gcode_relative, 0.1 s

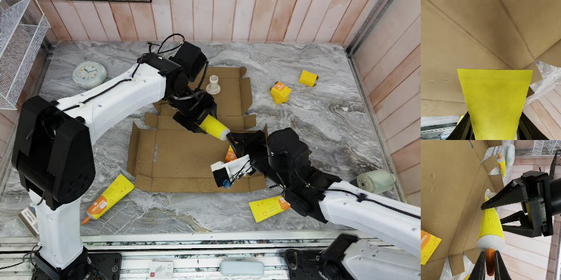R 291 -68 132, 71 57 -42, 32 27 91, 11. L 354 -10 99, -1 -48 -88, 72 -62 33, 47. Camera -5 8 702, 45 -3 -89, -2 -100 3

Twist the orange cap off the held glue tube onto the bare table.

T1 G91 G1 X-3.5 Y-2.8 Z1.0 A0.0 B0.0 C0.0 S0.0
T2 G91 G1 X0.0 Y0.0 Z0.0 A0.0 B0.0 C0.0 S36.8
